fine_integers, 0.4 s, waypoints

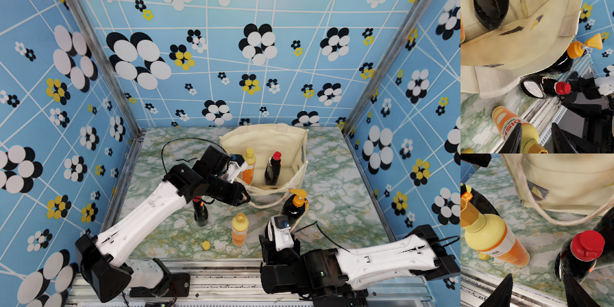R 109 -61 191, 76 30 -58, 27 -95 -14, 53. L 207 21 265, 9 -69 -72, -51 -65 56, 31. Camera -112 63 898, 62 0 -79, 0 -100 0
10895,-6112,19109,-25792,-2598,-12857,5343,20713,2094,26526,23312,-5989,3610,3051

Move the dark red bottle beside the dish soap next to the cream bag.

11789,-9805,19929,-26477,-2329,-14427,5304,20668,2134,26661,23284,-5996,3653,2974
